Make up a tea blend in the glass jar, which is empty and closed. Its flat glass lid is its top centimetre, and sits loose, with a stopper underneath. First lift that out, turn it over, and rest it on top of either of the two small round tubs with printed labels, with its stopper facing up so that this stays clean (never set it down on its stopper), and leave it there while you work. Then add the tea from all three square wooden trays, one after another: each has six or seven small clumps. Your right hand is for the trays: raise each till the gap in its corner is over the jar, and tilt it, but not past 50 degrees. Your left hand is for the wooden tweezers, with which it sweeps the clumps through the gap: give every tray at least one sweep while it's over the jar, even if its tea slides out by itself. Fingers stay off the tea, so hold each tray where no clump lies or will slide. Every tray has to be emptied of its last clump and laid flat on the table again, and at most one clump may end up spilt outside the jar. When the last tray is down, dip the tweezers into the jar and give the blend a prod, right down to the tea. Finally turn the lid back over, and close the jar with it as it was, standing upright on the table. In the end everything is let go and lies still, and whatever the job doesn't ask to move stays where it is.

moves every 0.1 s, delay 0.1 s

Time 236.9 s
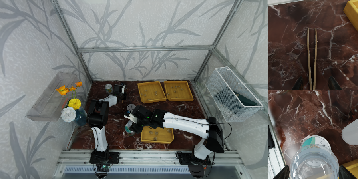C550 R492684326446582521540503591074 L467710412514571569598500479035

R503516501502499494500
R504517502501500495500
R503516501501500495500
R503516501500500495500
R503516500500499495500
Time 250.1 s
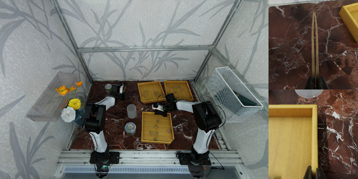C550 R538718366428570505507499600009 L467701406519570569598493480008

R501492501 L508462466488499484492
R501490501 L507465467488499485492
R500480502 L508460462486499483492
R500469502 L509457456484498481492
R500453502 L511453450481497479492
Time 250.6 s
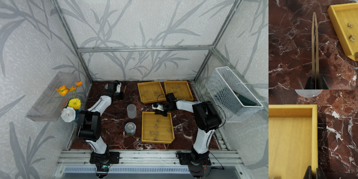C550 R538718366430571505506499600009 L468689395529574560596476484008

R499439501501500503492 L511451447480497478492
R496426501501500506492 L512452446478496477492
R495422500501499507492 L511455444476496477492
R496427501499501506492 L511457444475495478492
R498433503498503506492 L512458445475495478492
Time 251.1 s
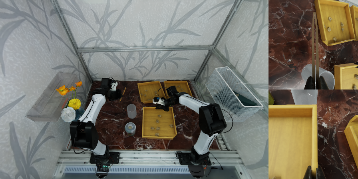C550 R539700370432573507506496600009 L470672380544577547588452496008

R500442511498507506492 L511460448476495480492
R501448518498510506492 L510462451477495481492
R502458527499515507492 L509467457479495483492
R502467535499518507492 L509471462482495485492
R501480529498516507492 L508477469486496488492
